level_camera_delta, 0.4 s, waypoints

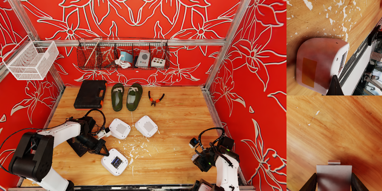R 293 818 279, -22 92 33, 78 -3 62, 53. L -192 806 301, 66 70 -27, 65 -71 -25, 0. Camera 873, 0 75 67, 100 0 0

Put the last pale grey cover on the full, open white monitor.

R329476505509491517459 L494510498500501505500
